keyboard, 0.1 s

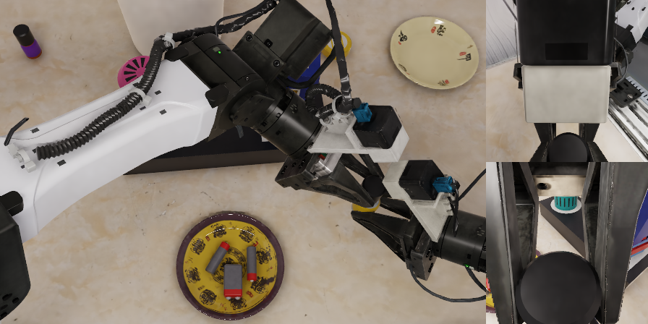R 160 580 207, -79 40 46, 50 0 87, 27. L 147 529 212, 78 44 -44, -49 1 -87, 25. Camera 745, 2 91 42, 100 -2 0

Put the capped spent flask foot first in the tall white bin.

R> x27 L> f2 x25
